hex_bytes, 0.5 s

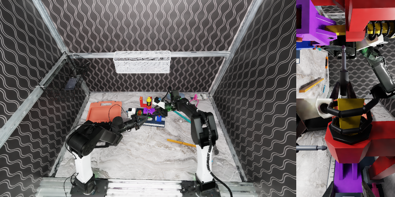R 29 744 530, -86 51 11, 13 1 99, 36. L -33 710 449, 91 -2 41, -1 -100 -3, 11. Camera 870, -2 75 66, 100 3 0

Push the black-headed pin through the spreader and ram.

800800800800800800FFF8108128107F4801807FFF
